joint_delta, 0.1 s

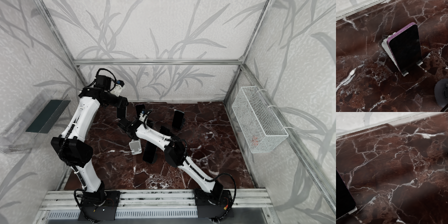R joints 57 149 143 -66 60 69, 422 67 147, 80 -35 -48, -40 -92 0, 71. L joints -7 107 117 -63 11 14, 466 216 288, 56 -25 -79, -41 -91 0, 71. Camera -123 -57 890, 64 -1 -76, -1 -100 0

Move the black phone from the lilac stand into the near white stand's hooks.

R507492521492567498485 L500500500500500500485
